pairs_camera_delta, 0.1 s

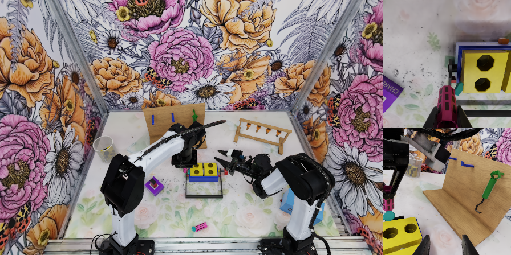R 119 123 874, -88 -37 32, 47 -81 36, 33. L -29 167 858, -1 58 82, 100 0 1, 19. Camera 880, 0 -65 -76

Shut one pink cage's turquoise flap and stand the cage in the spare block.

R: position x=+0 y=+0 z=+0 grip=+1 | L: position x=+13 y=+2 z=+1 rotation rx=-0.5 ry=+0.0 rz=-0.3 grip=-14
